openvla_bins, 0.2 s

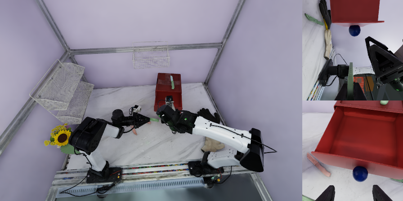R 99 70 733, -7 -22 97, 100 -8 5, 50. L -21 122 763, 100 -6 2, -3 -65 -76, 6. Camera 847, -2 -63 -78

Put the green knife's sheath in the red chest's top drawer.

123 133 125 120 111 107 142 128 128 128 128 128 128 0
